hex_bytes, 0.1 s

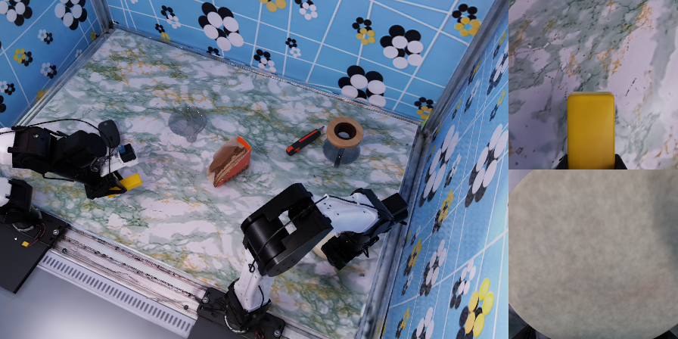R 222 975 373, -3 100 5, 80 0 60, 76. L -339 913 526, 47 87 17, 39 -3 -92, 29. Camera 1011, 0 85 53, 100 0 0

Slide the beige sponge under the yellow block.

83C7E47FD8027FE7B32B17D17A57C781F8067D7C17
